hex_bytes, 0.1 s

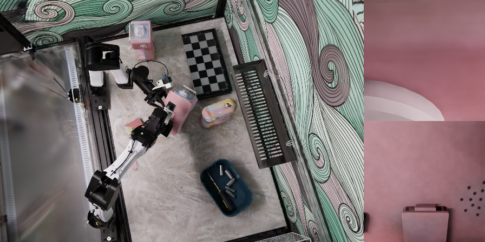R -61 1290 323, 36 78 52, 83 -1 -56, 9. L -74 1306 387, 69 14 -71, -37 -78 -51, 47. Camera 1417, 0 97 24, 100 0 0

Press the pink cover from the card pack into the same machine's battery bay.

7DB804840800800800E818037FA8028038027F9FC1
